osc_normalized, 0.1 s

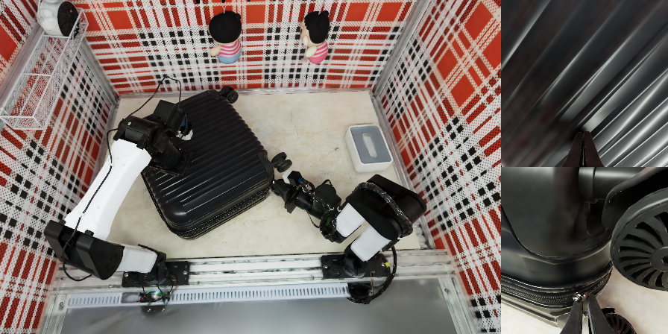R 249 -78 101, 64 75 -18, 76 -65 0, 8. L 243 204 231, 21 -9 -97, -33 -94 1, 0. Camera -166 17 930, 50 -1 -86, -4 -100 -1

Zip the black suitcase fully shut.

[0.015, 0.003, -0.001, 0.019, -0.008, 0.037, 1.00, 0.000, 0.000, 0.000, 0.000, 0.000, 0.000, 1.00]
